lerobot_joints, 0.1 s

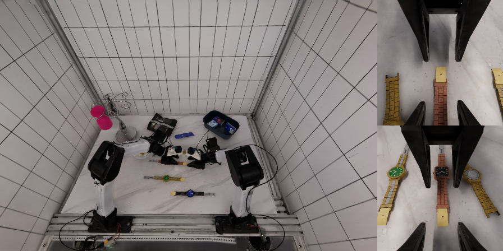R joints 15 107 49 -2 -52 -52, 317 -77 35, 8 84 -54, 99 -10 -2, 39. L joints -29 117 74 -27 40 58, 326 0 37, -7 -70 -71, -100 9 1, 40. Camera -141 -83 891, 66 1 -75, 0 -100 -1
{"right_j1.pos": 15.3, "right_j2.pos": 107.3, "right_j3.pos": 49.4, "right_j4.pos": -2.4, "right_j5.pos": -52.0, "right_j6.pos": -52.4, "right_grip.pos": 44, "left_j1.pos": -28.8, "left_j2.pos": 117.0, "left_j3.pos": 74.4, "left_j4.pos": -26.8, "left_j5.pos": 39.8, "left_j6.pos": 58.0, "left_grip.pos": 44}

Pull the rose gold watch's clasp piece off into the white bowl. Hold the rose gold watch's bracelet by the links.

{"right_j1.pos": 16.4, "right_j2.pos": 111.1, "right_j3.pos": 49.7, "right_j4.pos": 1.6, "right_j5.pos": -51.8, "right_j6.pos": -51.7, "right_grip.pos": 44, "left_j1.pos": -28.8, "left_j2.pos": 119.3, "left_j3.pos": 74.0, "left_j4.pos": -24.5, "left_j5.pos": 39.9, "left_j6.pos": 58.6, "left_grip.pos": 45}
